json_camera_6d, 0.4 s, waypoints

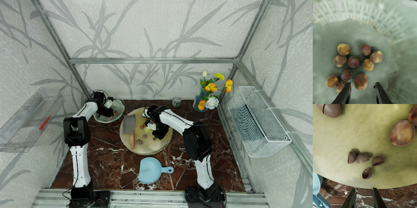R 31 213 874, 4 69 72, 56 -62 55, 28. L -360 79 1062, 16 33 93, 95 22 -24, 37. Camera 888, -2 -66 -75
{"right": {"position": [0.031, 0.213, 0.874], "rotation": [-0.828, -0.380, 0.412, 0.559, -0.616, 0.554], "gripper": 0.028}, "left": {"position": [-0.360, 0.079, 1.062], "rotation": [0.286, -0.917, 0.278, 0.945, 0.223, -0.239], "gripper": 0.037}}

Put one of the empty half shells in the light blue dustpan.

{"right": {"position": [0.029, 0.232, 0.904], "rotation": [-0.828, -0.401, 0.392, 0.560, -0.623, 0.546], "gripper": 0.027}, "left": {"position": [-0.360, 0.079, 1.062], "rotation": [0.287, -0.916, 0.279, 0.945, 0.222, -0.240], "gripper": 0.036}}
